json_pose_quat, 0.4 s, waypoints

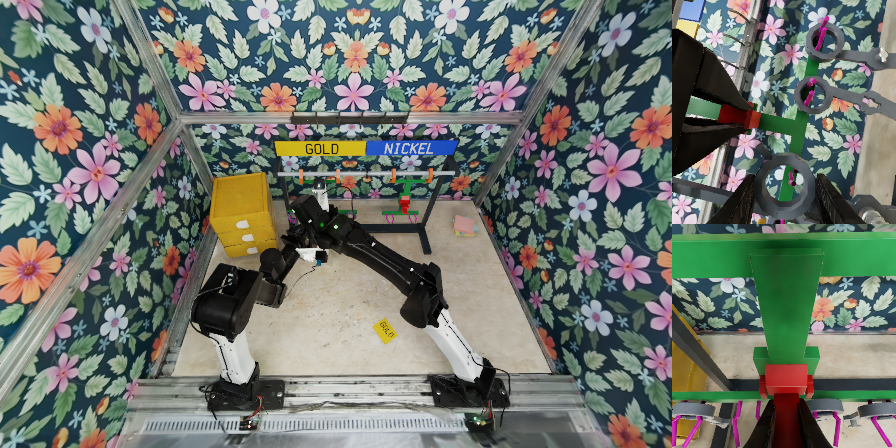R 472 105 251, 90 0 -43, 0 -100 -1, 16. L 433 146 196, 85 -50 14, 4 -20 -98, 40. Camera -117 68 886, 63 -1 -77, -1 -100 0
{"right": {"position": [0.472, 0.105, 0.251], "rotation": [0.004, -0.846, 0.003, -0.532], "gripper": 0.016}, "left": {"position": [0.433, 0.146, 0.196], "rotation": [0.324, -0.369, 0.544, -0.680], "gripper": 0.040}}

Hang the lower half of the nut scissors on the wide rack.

{"right": {"position": [0.473, 0.106, 0.248], "rotation": [0.003, -0.848, -0.001, -0.530], "gripper": 0.002}, "left": {"position": [0.443, 0.148, 0.188], "rotation": [0.333, -0.381, 0.533, -0.679], "gripper": 0.028}}
